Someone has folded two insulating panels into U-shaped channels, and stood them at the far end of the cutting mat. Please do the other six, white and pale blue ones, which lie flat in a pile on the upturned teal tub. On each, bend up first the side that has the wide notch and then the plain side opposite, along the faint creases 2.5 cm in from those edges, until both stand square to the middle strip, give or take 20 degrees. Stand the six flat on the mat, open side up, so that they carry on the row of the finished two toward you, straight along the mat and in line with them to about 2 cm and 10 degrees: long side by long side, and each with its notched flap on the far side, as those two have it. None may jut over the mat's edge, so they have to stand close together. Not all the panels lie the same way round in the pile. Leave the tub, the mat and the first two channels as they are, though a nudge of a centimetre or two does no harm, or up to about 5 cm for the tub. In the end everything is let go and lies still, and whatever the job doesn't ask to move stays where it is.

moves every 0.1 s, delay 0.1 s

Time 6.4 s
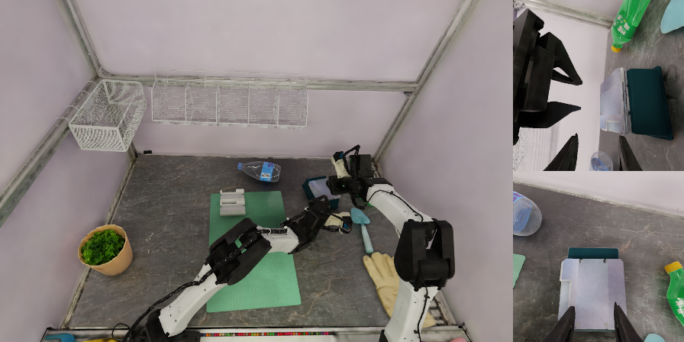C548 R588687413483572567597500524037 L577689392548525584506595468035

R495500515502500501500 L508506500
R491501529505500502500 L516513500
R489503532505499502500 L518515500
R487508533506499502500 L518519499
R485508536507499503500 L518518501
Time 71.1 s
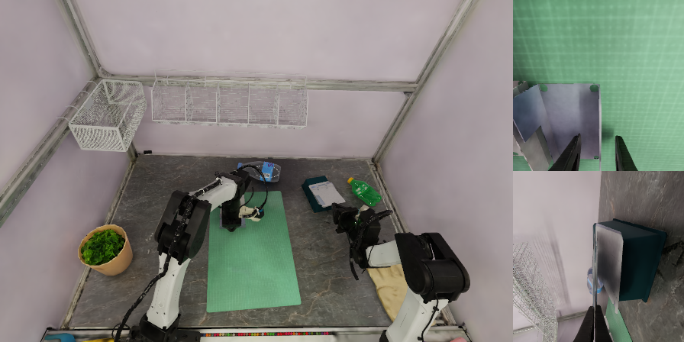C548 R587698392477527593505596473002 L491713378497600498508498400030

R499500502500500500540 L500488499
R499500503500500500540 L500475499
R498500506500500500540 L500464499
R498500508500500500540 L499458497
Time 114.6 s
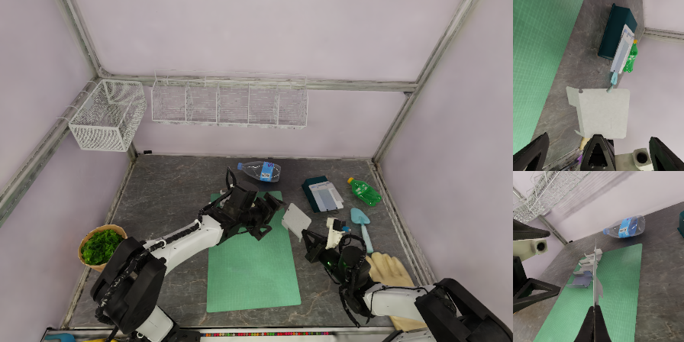C548 R552683357448515584574556536001 L528676364574555538541418541092

hold
R500501501489503516500 L501502500499499500500
R500501501478506533500 L501503500
R501501501469508546500 L502504500498498499500
R500501501464509554500 L503505500497498499500
R501501501461510557500 L504506500497498499500
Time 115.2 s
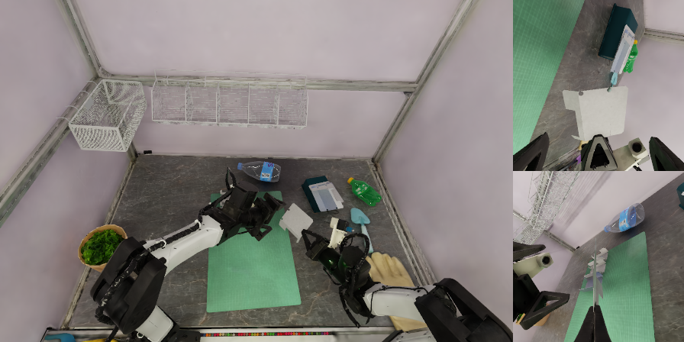C548 R552684357448516584551584516001 L528676364574555538539418543092

R501501501460510559500 L505506500497498499500
R501501501460510560500 L509511503
R501501501459510560500 L514516506
R500501501470508544500 L517520508
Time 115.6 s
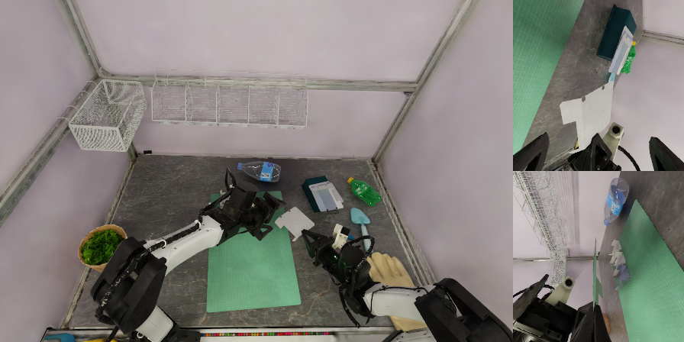C548 R551685356447517583497598478001 L529676365575554539536418544092

R500501501481505528500 L518520509
R501501501490503515500 L516513509
R501501501494502508500 L515504511
R501501501496501505500 L515500512
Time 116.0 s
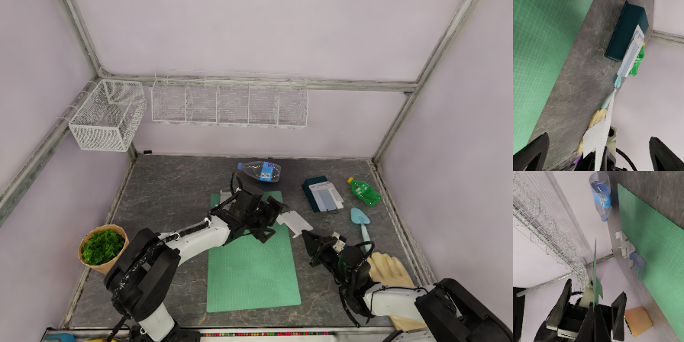C548 R550685356447517583474590465001 L532682365574557537538420547092

R501501501498501503500 L515499512
L515502511
L514503510
L512503508
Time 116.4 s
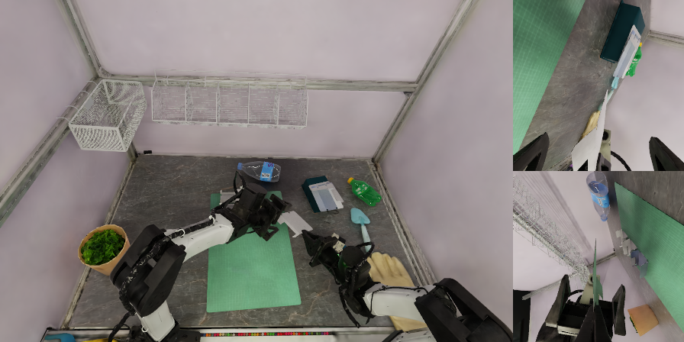C548 R550685356447517583471588463001 L535682367574556537537419546092

R501501501499500501500 L510501507501500501475
L509499506501500501475
R500501500501500498500 L508500506501500501486
R499500500504499494500 L507502505
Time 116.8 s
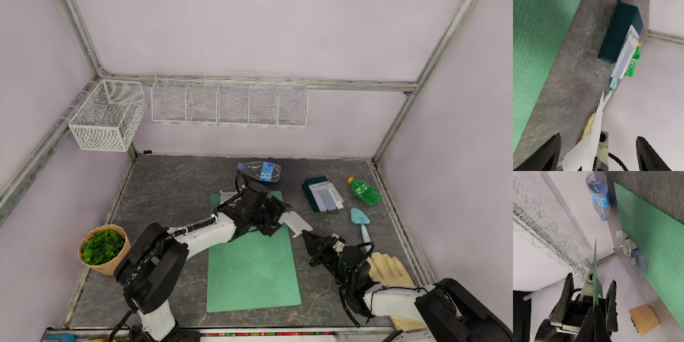C548 R550685356447517583471588463001 L536681369575555538537419545068

R500501500515496478500 L506505503
R500501501525494463500 L506505503
R500500500532492451500 L506504503
R500500500536491445500 L505504502
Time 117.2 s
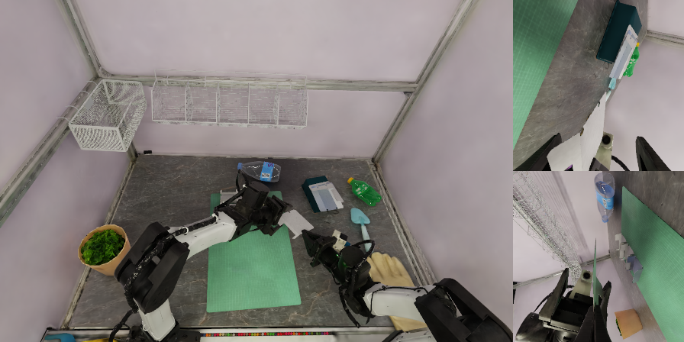C548 R551685356448517584496597478001 L536682369574556538537419546068

R499501500538490442500 L503501502
R499501499539489441500 L502497501
R498501499539489440500 L502495501
R498502499539489440500 L501497501
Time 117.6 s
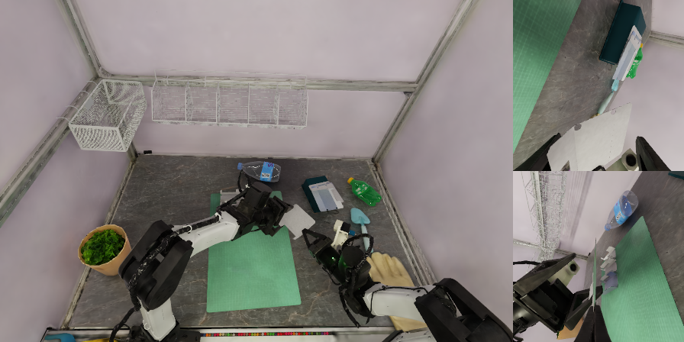C548 R552684357449515585548587513001 L537682369574556538538420546068

R498502499528491456500
R498502499518494472500
R498502499509496485500
R498502499505497491500
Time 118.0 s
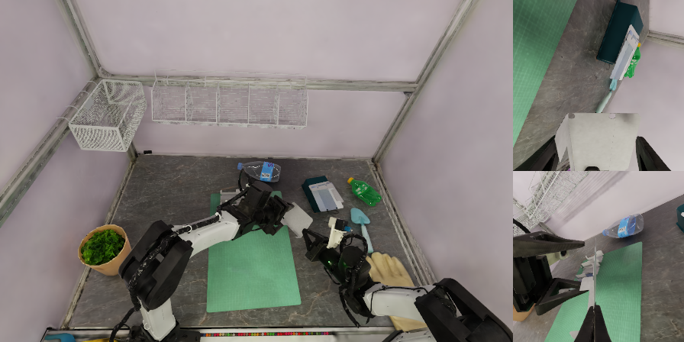C548 R553683358449514585573560533001 L538682369574556538538419545068

R498502499502498495500
R498502499501498497500
R499502499
R499502499
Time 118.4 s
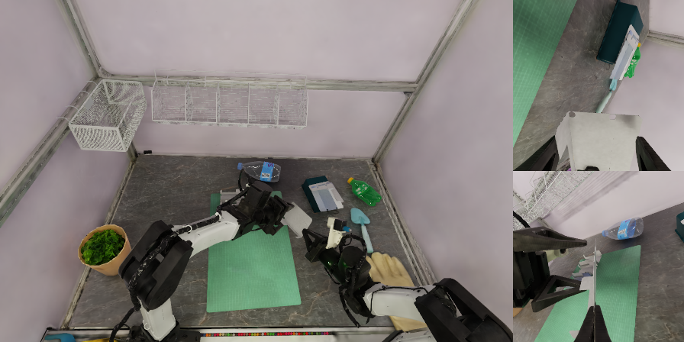C548 R553683358449514585575556536001 L538682369574556538538419545068

R499502499
R499502499
hold
R500502500
